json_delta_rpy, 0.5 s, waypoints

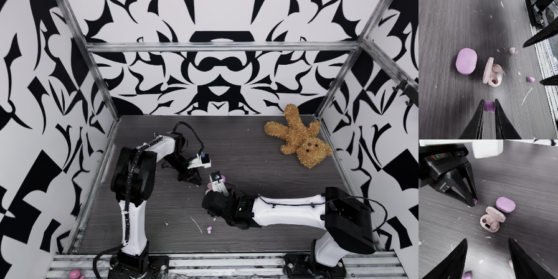R 227 36 98, 66 23 -71, 32 -95 -2, 66. L 307 105 62, -30 -62 -73, -94 5 35, 19. Camera -115 73 879, 62 -1 -78, -1 -100 1

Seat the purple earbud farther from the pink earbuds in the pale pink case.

{"right": {"position": {"x": -1.1, "y": -12.6, "z": 2.0}, "rotation": {"roll": -0.5, "pitch": -9.5, "yaw": -24.5}, "grip": 0.85}, "left": {"position": {"x": -20.9, "y": -11.5, "z": 14.5}, "rotation": {"roll": -22.0, "pitch": -14.7, "yaw": -9.0}, "grip": 0.17}}
